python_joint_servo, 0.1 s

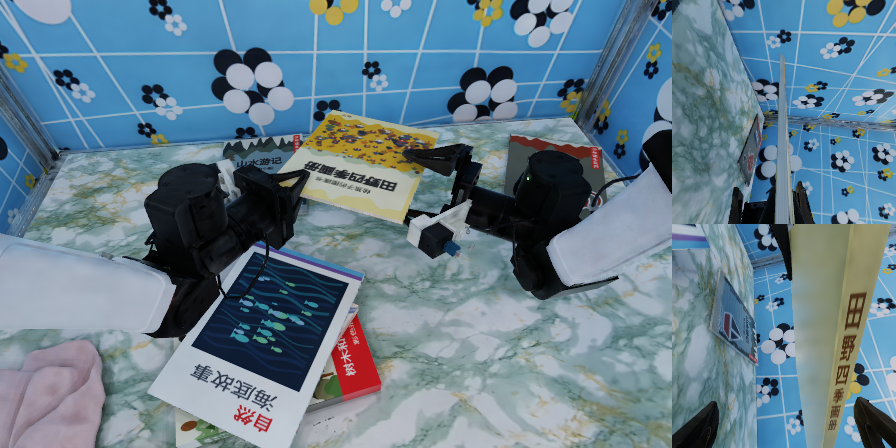R joints 8 119 45 72 -49 -79, 438 -119 132, 55 83 -2, 19 -10 98, 93. L joints -28 109 48 55 11 -90, 439 32 159, 77 -63 -12, 11 -6 99, 6. Camera 21 3 542, 65 -2 -76, -7 -100 -3
right.servo_j([0.136, 2.080, 0.792, 1.258, -0.855, -1.373])
right.gripper.move(0.093)
left.servo_j([-0.486, 1.906, 0.846, 0.953, 0.185, -1.573])
left.gripper.move(0.006)

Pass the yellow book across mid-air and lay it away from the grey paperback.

right.servo_j([0.136, 2.082, 0.793, 1.258, -0.855, -1.373])
left.servo_j([-0.485, 1.906, 0.844, 0.963, 0.186, -1.575])
left.gripper.move(0.000)
